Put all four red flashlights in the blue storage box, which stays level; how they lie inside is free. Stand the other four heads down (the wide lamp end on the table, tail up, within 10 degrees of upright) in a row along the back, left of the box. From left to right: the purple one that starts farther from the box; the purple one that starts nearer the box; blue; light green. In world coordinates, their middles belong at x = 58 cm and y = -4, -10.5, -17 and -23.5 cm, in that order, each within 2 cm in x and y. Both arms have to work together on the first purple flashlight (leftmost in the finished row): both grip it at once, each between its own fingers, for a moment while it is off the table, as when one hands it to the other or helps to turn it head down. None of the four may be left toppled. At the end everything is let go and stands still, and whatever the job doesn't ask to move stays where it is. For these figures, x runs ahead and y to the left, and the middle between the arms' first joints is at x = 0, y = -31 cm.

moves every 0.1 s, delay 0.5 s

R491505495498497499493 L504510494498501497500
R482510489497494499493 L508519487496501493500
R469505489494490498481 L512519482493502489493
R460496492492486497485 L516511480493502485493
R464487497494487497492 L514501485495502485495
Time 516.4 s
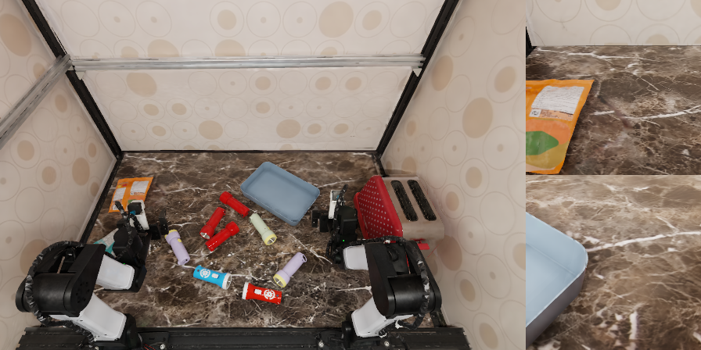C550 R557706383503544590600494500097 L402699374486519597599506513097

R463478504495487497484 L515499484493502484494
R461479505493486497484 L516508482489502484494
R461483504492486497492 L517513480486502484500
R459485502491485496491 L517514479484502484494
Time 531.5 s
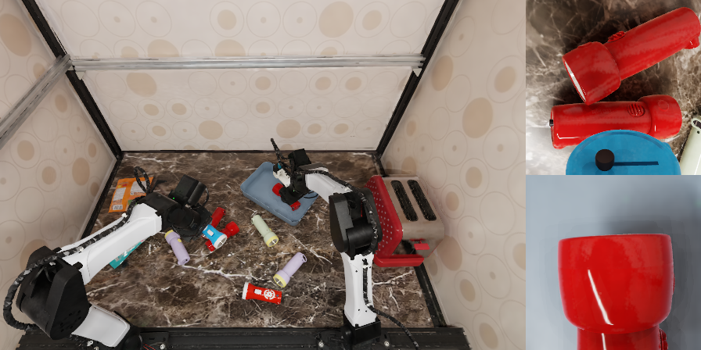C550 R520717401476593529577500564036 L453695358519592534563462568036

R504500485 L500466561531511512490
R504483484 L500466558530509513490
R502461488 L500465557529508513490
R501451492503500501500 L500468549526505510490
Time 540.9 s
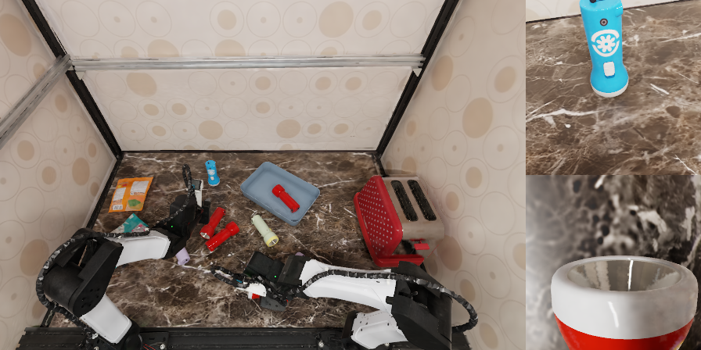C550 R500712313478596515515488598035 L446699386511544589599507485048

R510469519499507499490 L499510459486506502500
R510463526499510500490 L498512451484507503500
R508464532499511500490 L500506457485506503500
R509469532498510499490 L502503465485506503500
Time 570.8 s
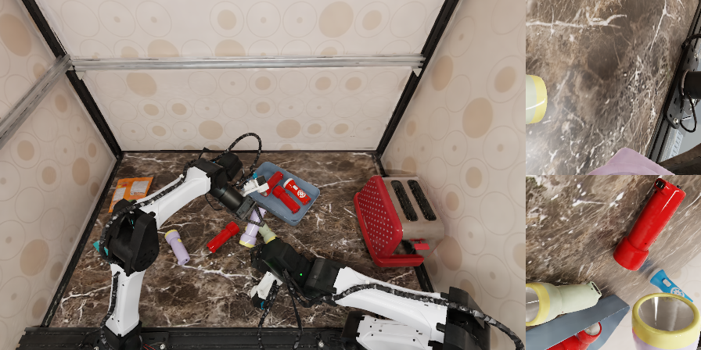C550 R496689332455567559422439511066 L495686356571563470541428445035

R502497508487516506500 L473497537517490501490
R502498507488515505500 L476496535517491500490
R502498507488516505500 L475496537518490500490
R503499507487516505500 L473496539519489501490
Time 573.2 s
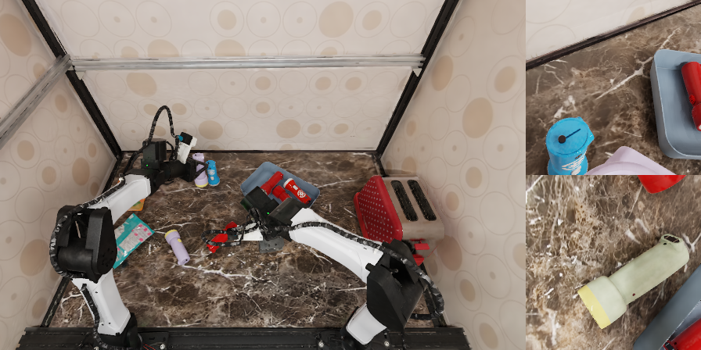C550 R499692351487592536487463592066 L445681412558548566580483442035

R505501504488521501500 L488534521514492501490
R504501502490518501500 L493526513511495501490
R505501503489519501500 L494513509509496501490
R506502503488522500500 L495502507508496501490
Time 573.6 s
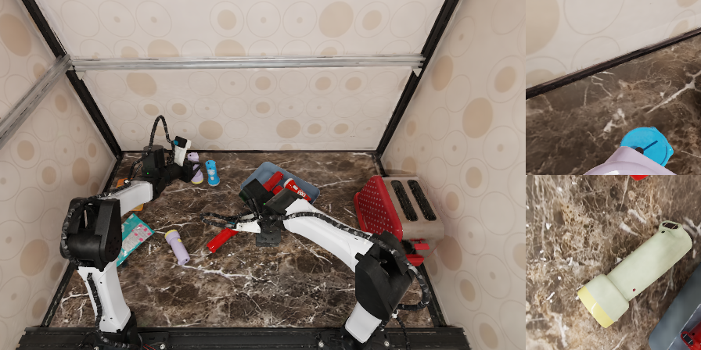C550 R499693354490595530503470595066 L438690421551541576585491448035

R505501506487525500500 L495498506508497501490
R506502506486526500500 L495501505506497500490
R506502504486526499500 L496502504505497500490
R505501504487524499500 L496504503505497501490
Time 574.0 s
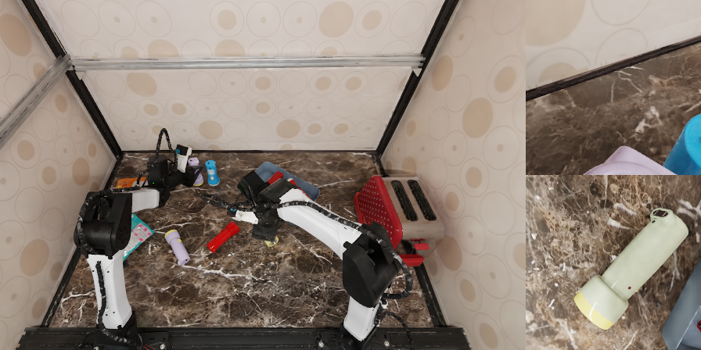C550 R499693357494597524521477595066 L435701426546536581588495452035

R504500502489520499500 L496505503504497501490
R504500499490517498500 L497505502503498500490
R505499498491514498500 L499502502
R504499499491513498500 L500497501
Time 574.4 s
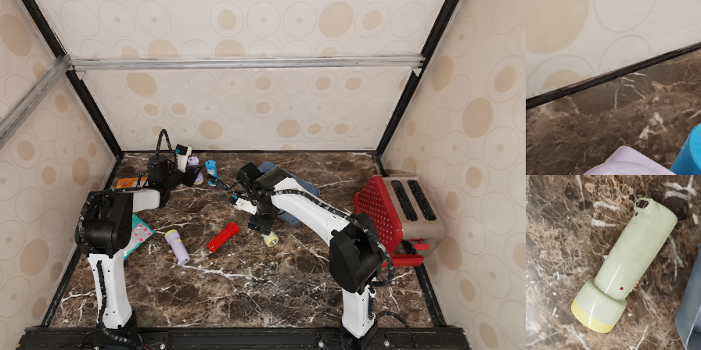C550 R500694362498599516542486590066 L435700427546533582588497452035

R504499500492512498500 L500495501
R504500501492512498500 L500497500
R505500498493509498500
R505500495494506498500
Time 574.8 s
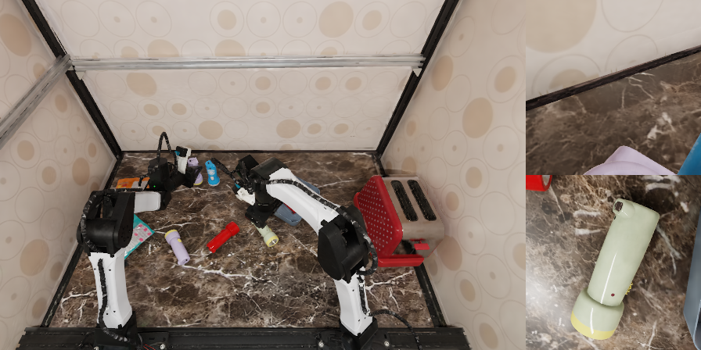C550 R499694365501600510558492581066 L434702428544532584589498454035

R506500493495503499500
R504500493495502499500
R504500494496502499500
R504500495496502499500
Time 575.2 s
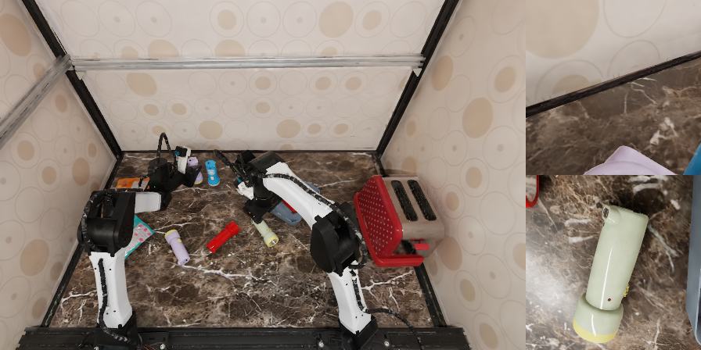C550 R498694368502600506566494575066 L434701428544530585589499455035

R503500496497501499500
R502500498
hold
hold
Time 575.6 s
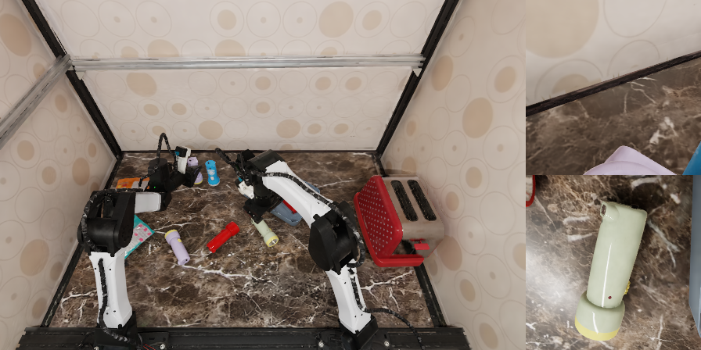C550 R499694368502600504568496573066 L434701428544530585589499455035

hold
hold
hold
R497511504499503500500 L500501500
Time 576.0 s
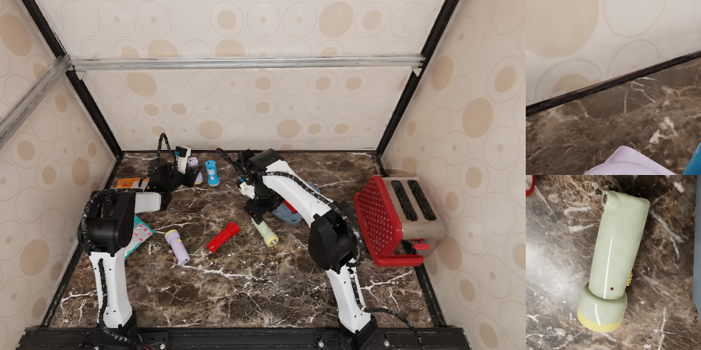C550 R500694367503600501569497572066 L434701428544530585589499455035

R495522506497506499500 L500502501
R492534512496510498500 L500504501
R489540517495513498500 L500506501
R488539521496514498500 L500508500
R489538519497514499500 L500509500
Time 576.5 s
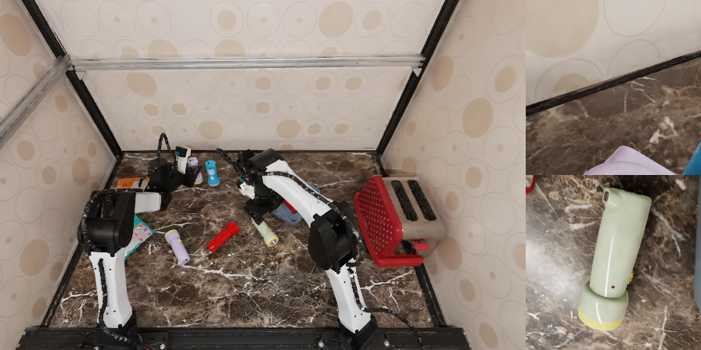C550 R500694366504600501569497572066 L434701428544530585589499455035

R492538514497513499500 L500510500
R495532509498511499500 L500510501
R497526505498507499500 L500509501
R499522501498504499500 L501508501
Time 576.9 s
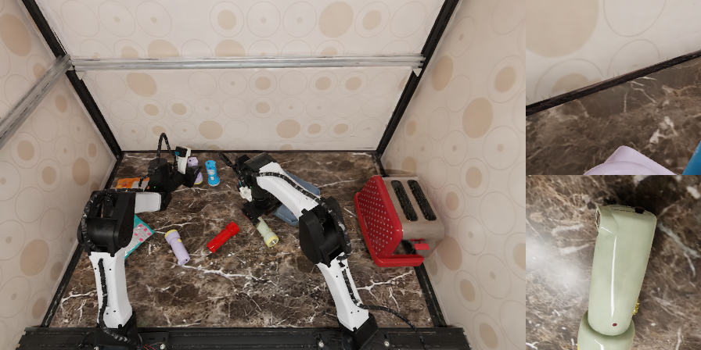C550 R498705370507600494575499566066 L434701428544530585589499455035

R500515500 L500506501500500500516
R500511499 L500505502501500500516
R501509498499501499494 L500505502501500500512
R502507497499501499494 L500507501
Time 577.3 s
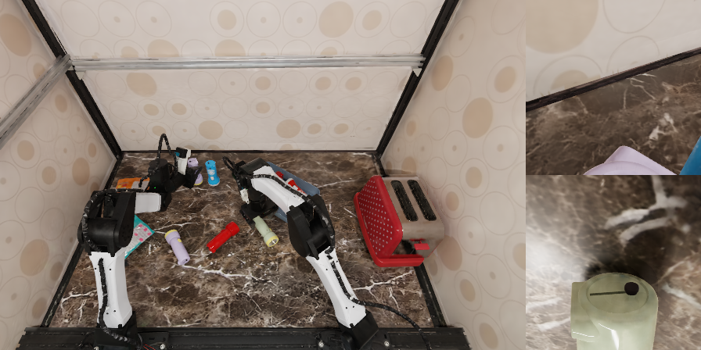C550 R496718373509599488583499556066 L434702428544531585589499455035

R502506497 L500508500
R502506497 L500506500
R502506497 L500502500
R502504497
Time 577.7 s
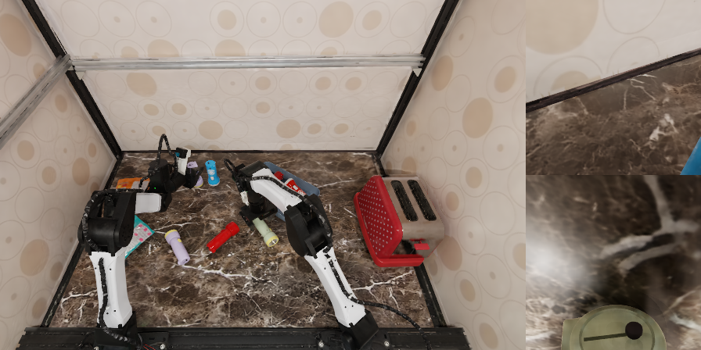C550 R496721374508599488584500554065 L434702428544529585589499455050

R501502499499500500494 L499497497
R501501499500500500494 L497493495
R500500500500500500490 L492484484499499500500
R500500500500500500493 L487473475500498500500
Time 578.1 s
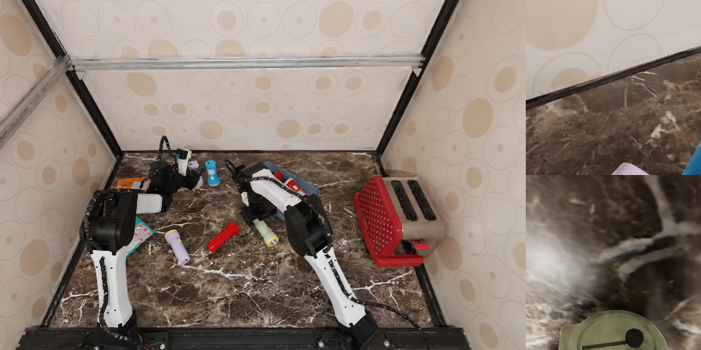C550 R496722374509599487584500554060 L434704428544530585589499455050

R500498500500500500471 L483458470501497500500
R500498500500500500474 L482444473503497500500
R500498500500500500486 L484446477503497500500
R500498500500500500488 L480460474499496500505
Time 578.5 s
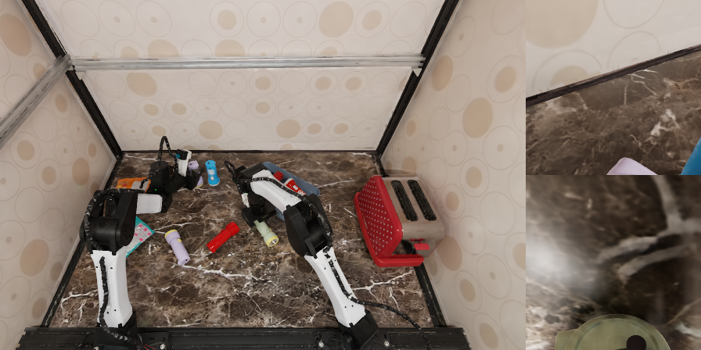C550 R496723373509599486584500554053 L434705427543531585589498455050

R500498501500500500488 L475475470495494499505
R500498501500500500488 L472484468492494499500
R500490500501500500490 L469485467491492498505
R501481500 L469483467491492497500
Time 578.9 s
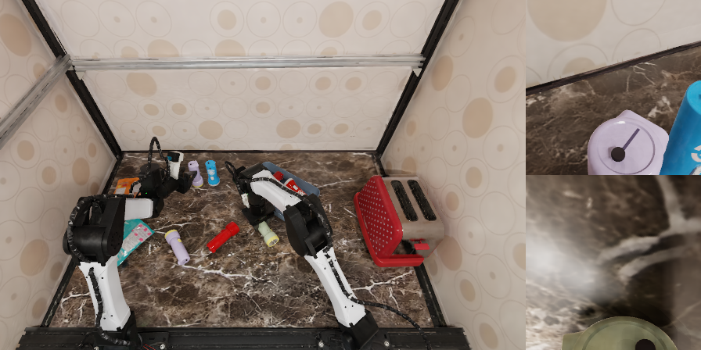C550 R496723373509599486584500554036 L429697419541531586591498458050

R501475500502500501490 L471485467492492497500
R499463503505499503490 L471487466491491497500
R498453506508499504490 L471489465491491497500
R496442510512499506490 L471490465490491497500
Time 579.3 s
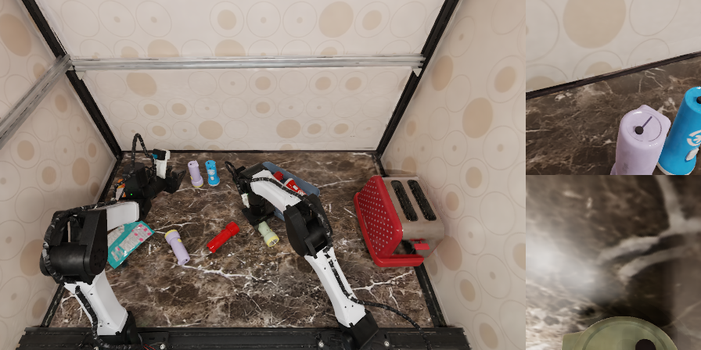C550 R496723373509599486584500554036 L420689411535533587593497464055

R492434516516499508490 L469489464490490497500
R490433520519498509490 L469490463490489496500
R489438521519498508490 L472492463490489496500
R490447520519498507490 L472493463490489495500
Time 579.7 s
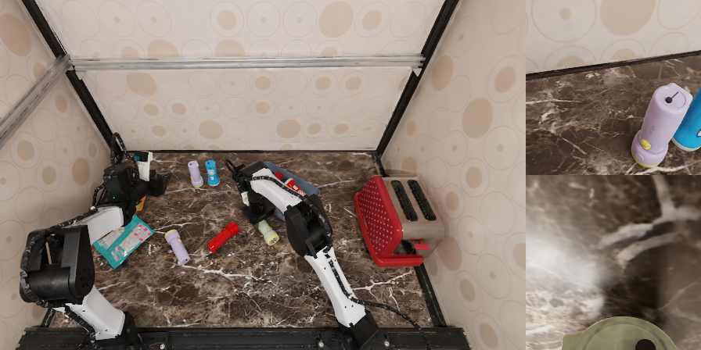C550 R496720373509599486584500554036 L410684403528538588596492473058

R490452520520498507490 L472493463490488495500
R490455519520498507490 L472494464490488495500
R488454521523498508490 L472491464490487495500
R488456521524498509490 L471488465490487495500
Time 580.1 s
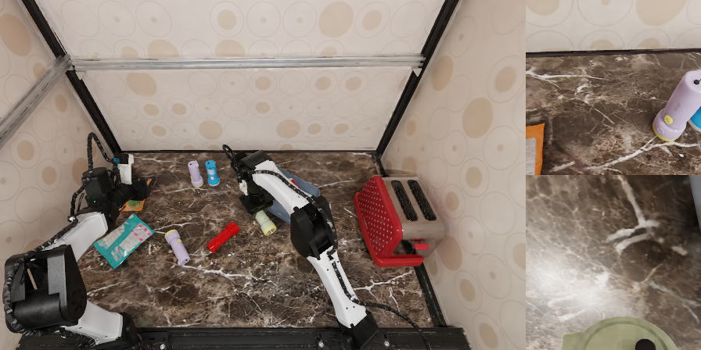C550 R493707378501600498584500554036 L399679394519543588598488485058

R487460519523498509490 L471485467491487496500
R484457523526498511490 L468474473493486496500
R482453526529498513490 L467467476493485496500
R481450528532499514490 L477473483495489497500
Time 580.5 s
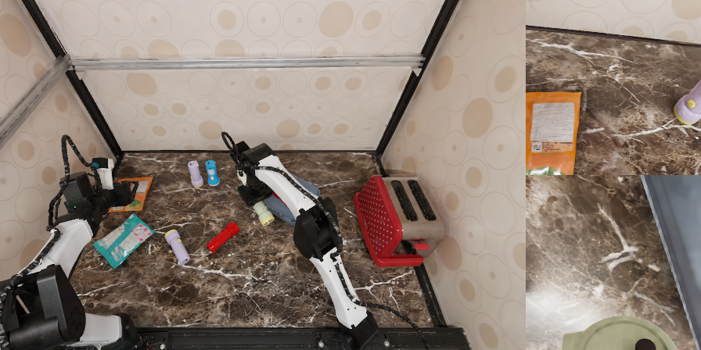C550 R491698383496599510585498553036 L389677384510549587598483498058

R480445530534499515490 L490484487496494498500
R478441533536500516490 L501498489496498498500
R478439534536501517490 L503499491496499499500
R478438535536502518490 L501496493
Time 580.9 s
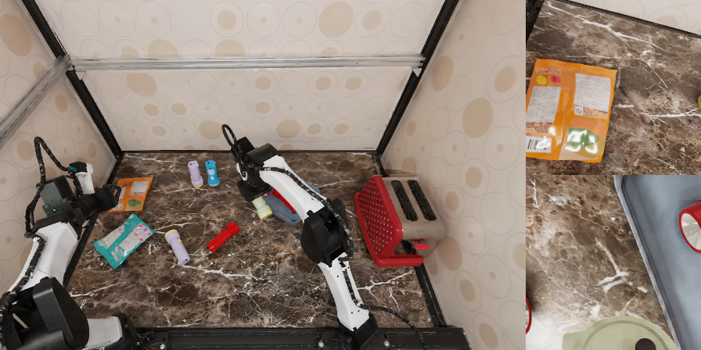C550 R490692386490596525585495553036 L378673376501556583597478514058

R478436536536502518490 L501494494
R477434536536502519490 L500492496
R477431536537503519490 L499491497
R476431536537504520490 L499491499
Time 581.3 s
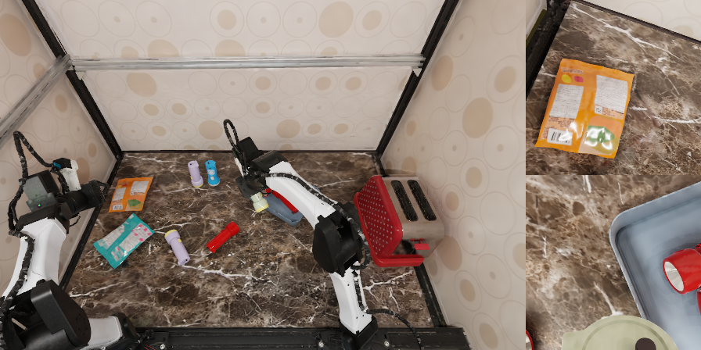C550 R487685391481588544585492552036 L374669374497558581595476520058

R476430536537504521490 L500494500
R476442537537505521490 L499498500
R476457538537505521490
R477480535532505518490
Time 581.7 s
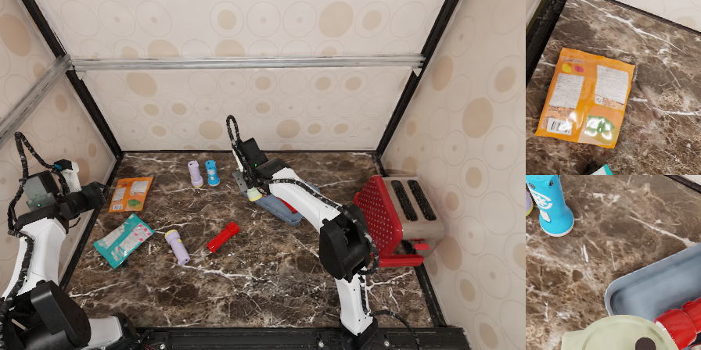C550 R482679398472573563587491549036 L374669373497560580595476522058

R478499532527504516490
R481506527523504514490
R485496520520503512490
R488486516519503512490
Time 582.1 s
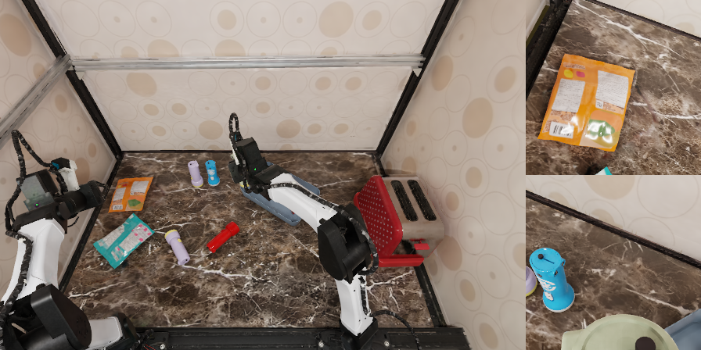C550 R477671408465551579589492544036 L374667373496559580595476522058

R489479513518503511490
R491480511516502510490
R491486509514502508490
R492487507512502507490
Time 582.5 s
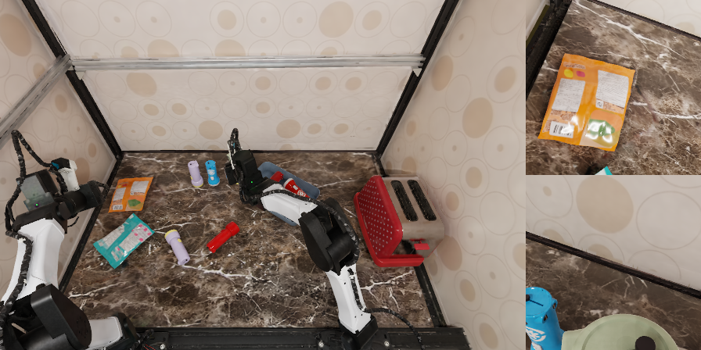C550 R472682416464536586591494541036 L374667373496559580595476522058

R493484507512502507490
R493481506512502507490
R493478506512502507490
R493478506512502507490
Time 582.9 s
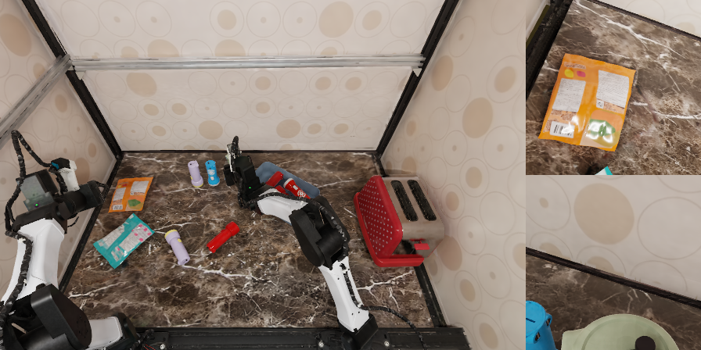C550 R469685420464528589592495539036 L374667373496559580595476522058

R493477506512501507490
R493475505512501507490
R494471504512501507490
R494469504512501507490
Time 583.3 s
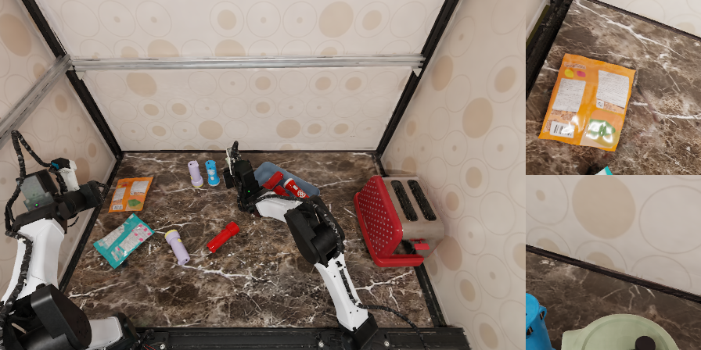C550 R469690421464527589592496538036 L374667373496559580595476522058

R494468504511501507490
R494469503511501507490
R494470503511501506490
R495472503510501506490
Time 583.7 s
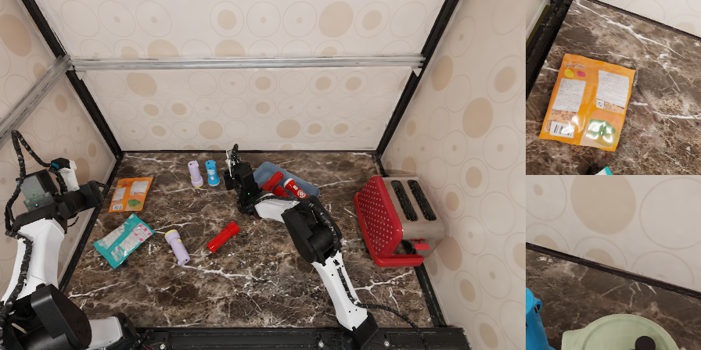C550 R468693422464527590592496538036 L374667373496559580595476522059

R496476502508501505490
R498482502506501504490
R500489502504501503490
R501494501
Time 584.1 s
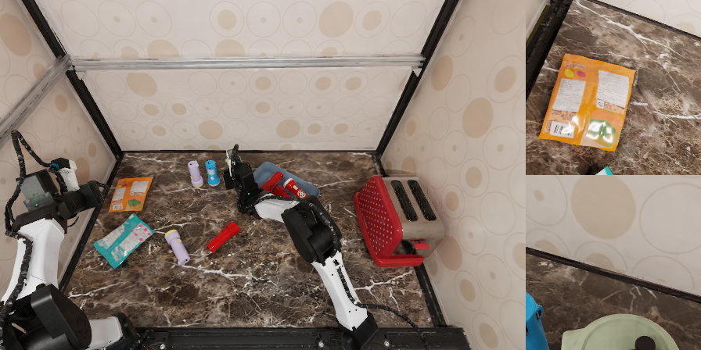C550 R468692422464524590592496538036 L374667373496559580595477522059

hold
hold
R500503500
R500503500
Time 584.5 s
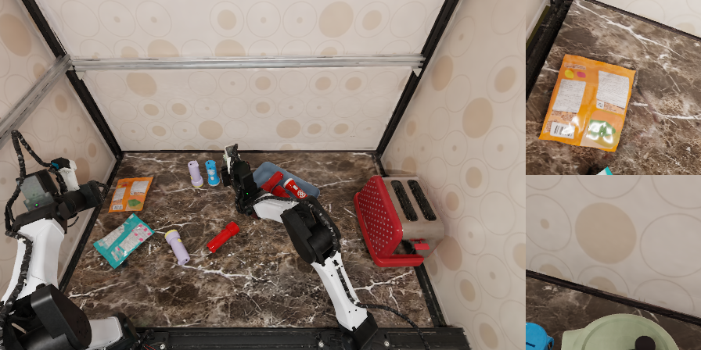C550 R467686422464517592593497537036 L374667373496559581595477522059

R500503500
R500503500
R500503500
R500503500
